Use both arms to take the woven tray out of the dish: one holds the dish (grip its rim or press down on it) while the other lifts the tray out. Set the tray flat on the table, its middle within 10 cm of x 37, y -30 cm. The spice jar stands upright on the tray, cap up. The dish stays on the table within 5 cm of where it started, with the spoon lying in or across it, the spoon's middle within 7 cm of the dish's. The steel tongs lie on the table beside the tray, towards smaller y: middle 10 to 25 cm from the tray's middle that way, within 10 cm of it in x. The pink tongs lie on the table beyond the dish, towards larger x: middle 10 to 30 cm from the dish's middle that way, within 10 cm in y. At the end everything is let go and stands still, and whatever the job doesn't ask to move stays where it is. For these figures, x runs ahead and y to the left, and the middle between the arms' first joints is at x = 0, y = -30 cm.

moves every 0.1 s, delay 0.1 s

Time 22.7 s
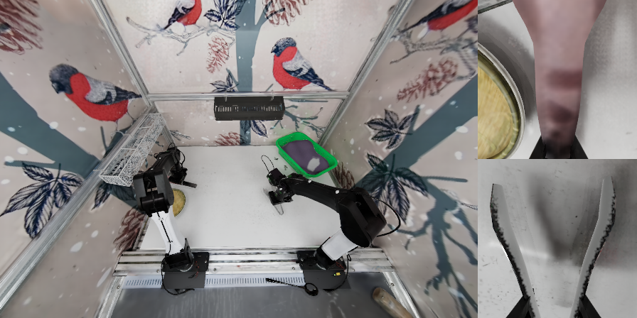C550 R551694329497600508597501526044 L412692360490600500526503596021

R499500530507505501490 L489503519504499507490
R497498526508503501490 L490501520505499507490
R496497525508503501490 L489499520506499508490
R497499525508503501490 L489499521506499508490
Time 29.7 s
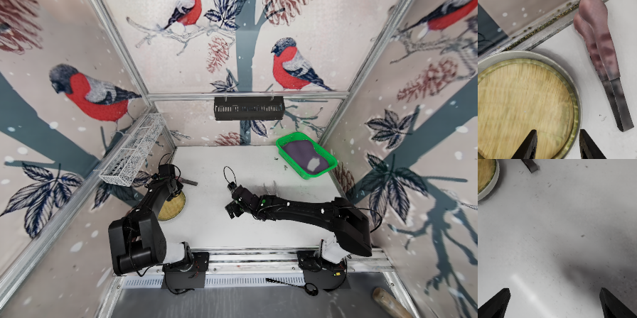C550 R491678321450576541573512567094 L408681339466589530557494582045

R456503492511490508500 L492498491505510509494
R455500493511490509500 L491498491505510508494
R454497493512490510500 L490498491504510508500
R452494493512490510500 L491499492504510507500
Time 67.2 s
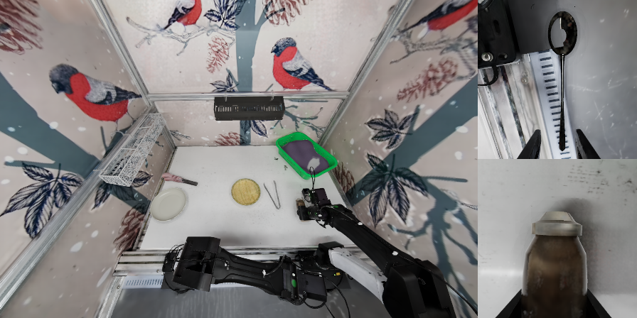C550 R587696314498595532600500506058 L549687246524597496482501402037

R500499500500500500519 L510511496
R500499500500500500517 L513515494500501499493
L514517493500501499493
R501501499491500499500 L514515493500501498494
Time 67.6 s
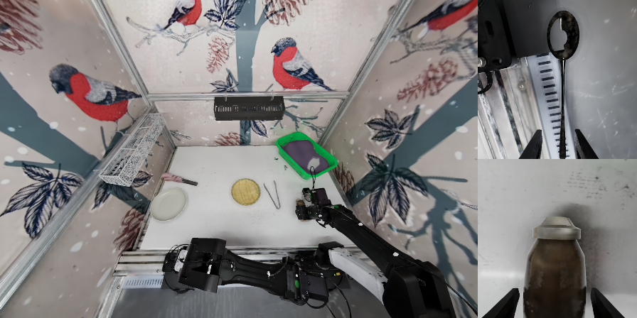C550 R587695315498594533600500506075 L551691245522597497482501402033

R501502501484500499500 L514513492500501497500
R500501503479500499500 L511512493500501497500
R500501501476500499500 L508511495500501497500
R500502496475499499500 L506511496500501497500
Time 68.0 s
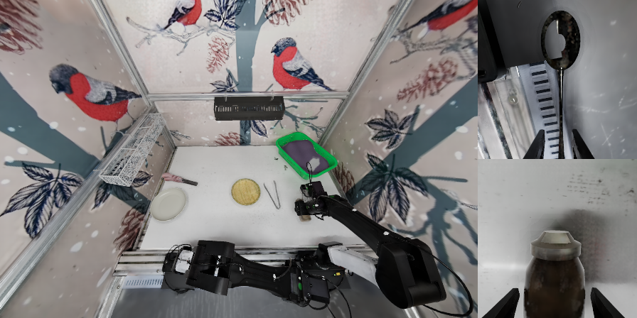C550 R587695319499598521600500505075 L553696244522597497482501402029

R501502493476499499500 L504510497
R501503488479499499500 L501511497
R501502487478499499500 L498513498
R501502487475499499500 L496514498
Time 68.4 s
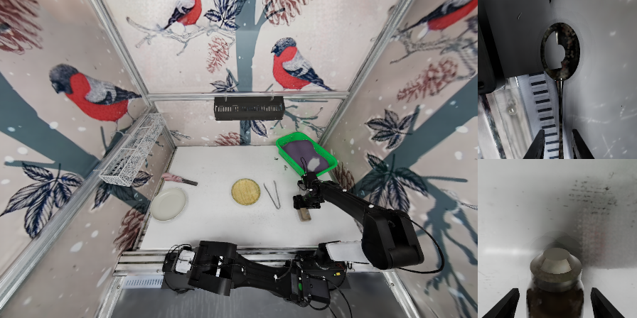C550 R586695322500600505600500505075 L555697243525597496482501402029

R501502490472500499500 L496514499
R501501489470500498500 L496513499
R501500484476500499500 L496511499
R502499480483499499500 L496509498
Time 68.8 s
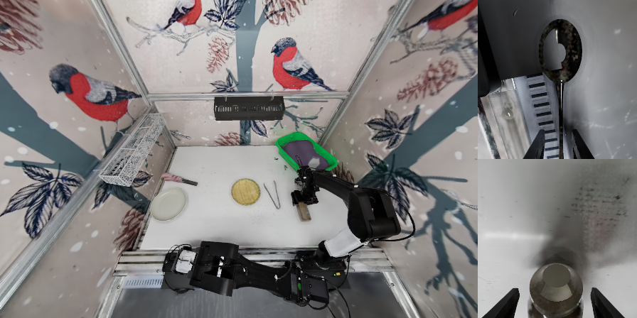C550 R586696325501599488600499505075 L555699243525597496481501402029

R502498476487499500500 L495508499
R502498480490499500500 L495508499
R501498483491500500500 L495508499
R501499484492500500500 L496506499
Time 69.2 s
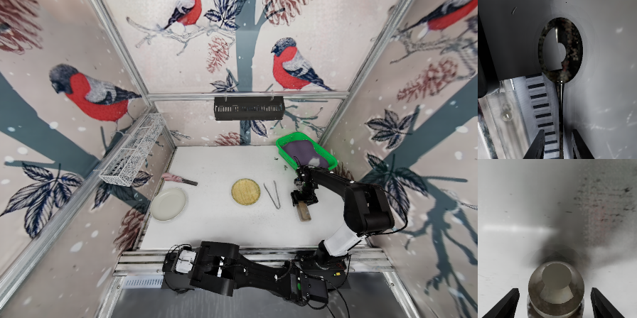C550 R586696324502598479600499506075 L555700243525597496481501402029

R501499486493500500500 L498503499
R501500490495500500500
R501501494496500500500
R500501497
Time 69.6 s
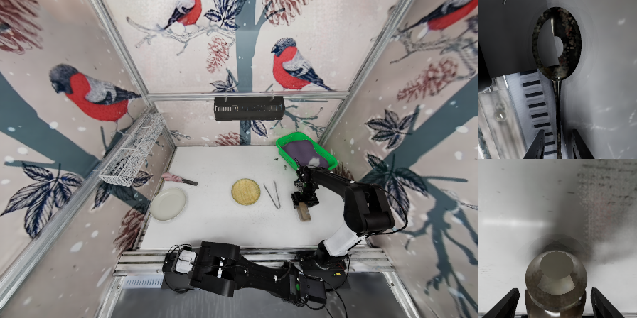C550 R586695321502597474600500506075 L554701243524597496481501402029

hold
hold
R500500502
R500500502
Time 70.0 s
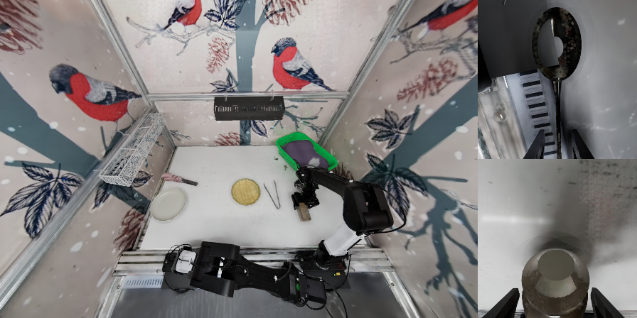C550 R587695320502596472600500506075 L554701243525597496481501402029

R500500502
R500500502
R500500502
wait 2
R500500501501500500460 L500500500500500500471
R500500501501500500460 L500500500500500500471
R500500501501500500460 L500500500500500500489
R500500501501500500460
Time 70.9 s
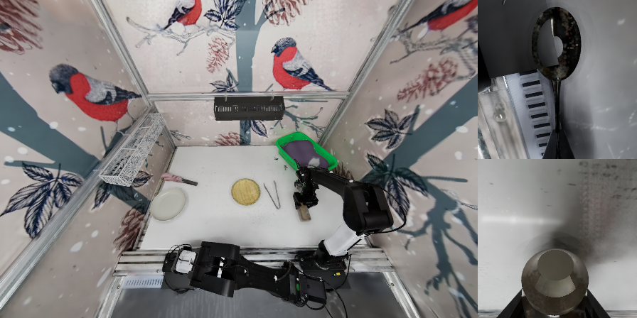C550 R587695320502596472600500506057 L554701243524597496481501402004

R500500501501500500460
R500500501501500500460
R500485501 L500480500
R500470501 L500460500
R497457502503499501490 L493450506499494500496
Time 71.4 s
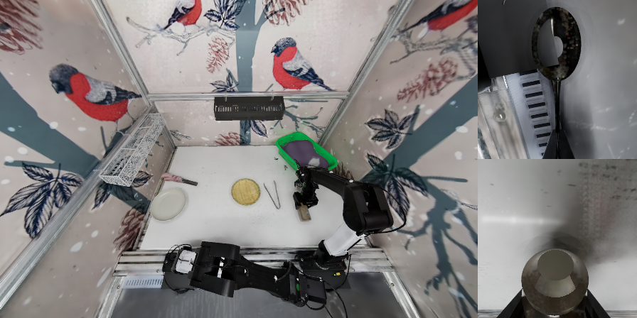C550 R587695321502596473600500506057 L554701243523597496481501402004

R495450498504498501490 L486443513499488498496
R491453494507497502490 L477451520498481496496
R487459491508496502490 L471464526498476497496
R483466493511494503490 L467480531498473499496
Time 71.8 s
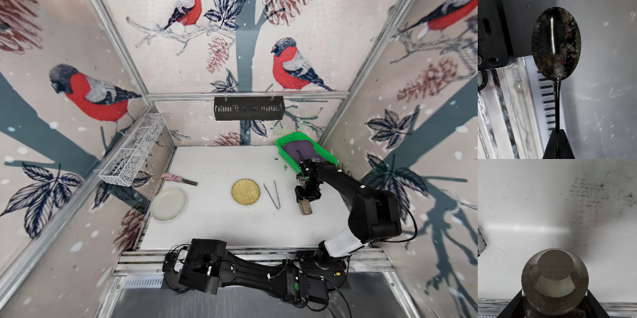C550 R586684325501598481600500506057 L550690244523597497486500401004

R481471497514494503490 L468488533498471499496
R481474501516495504490 L469488533499470498496
R481477504518495504490 L472484531499470496496
R481480505518496505490 L476481531499469494496
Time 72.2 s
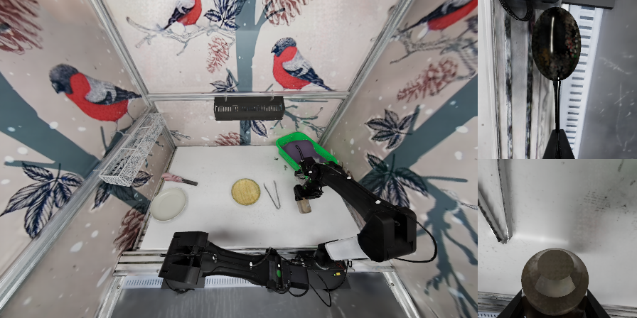C550 R580674324499600495599502514057 L537689253519598501510499401004

R481482507519496505490 L476482531499469494496
R480482509520496505490 L474485532499468495496
R479482511521496505490 L473486531499469496496
R477482514522496506490 L471487531499469496496
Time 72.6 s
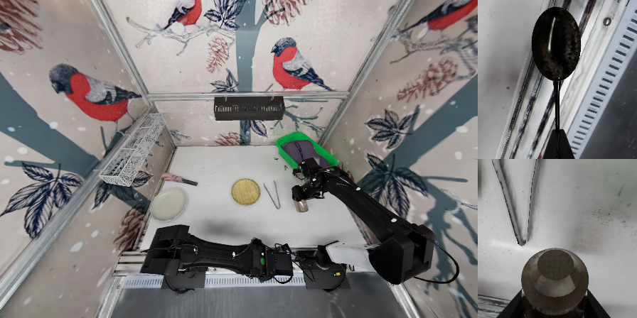C550 R574668324494599514597503522057 L525686262519598506540498408004

R476483516523496506490 L469488531499469497496
R475483518523496507490 L467489530499470497496
R473483520524497507490 L466490530500470498496
R472482522525497508490 L464491529500471499496
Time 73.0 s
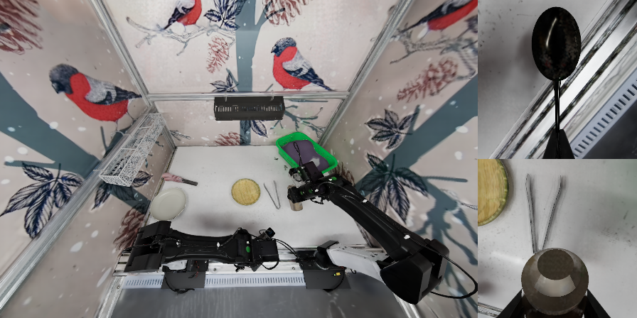C550 R568666325488596527596503529057 L517685270519598509561495421004

R470481524526497509490 L464491529500471499496
R469481525526497510490 L462492528500471499496
R468480527526497511490 L461492528500471500496
R467479527525497512490 L461493527500472500496
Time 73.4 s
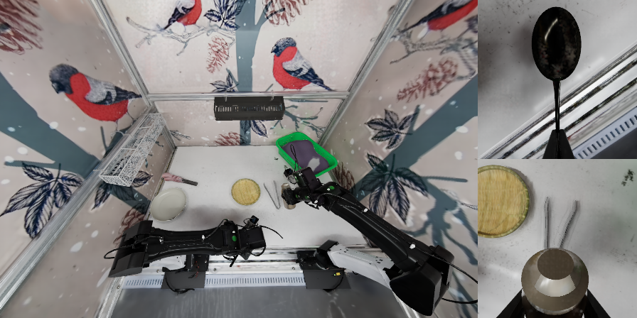C550 R559665327480588543593502537057 L504684279516598512582493443004

R466478528526497513490 L460494526500472501496
R465477527526497514490 L459495525500473501496
R464475527526497514490 L458495524500473501496
R463474527526497515490 L458495523500473501496
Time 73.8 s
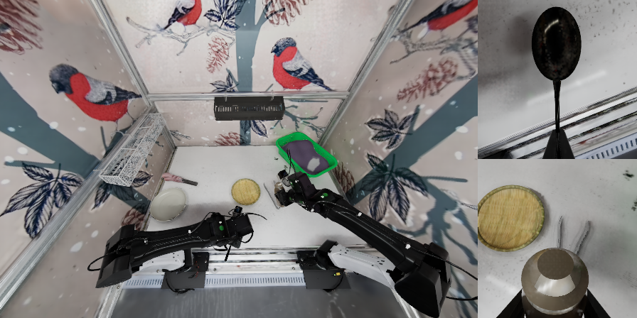C550 R551667329472581553590502544057 L493683286513598514594493468004

R462472528526497516490 L458496522499473501496
R462473528525496516490 L457497521499473502496
R462474527525496516490 L457497520499473502496
R462474527525496515490 L457497517498474502496
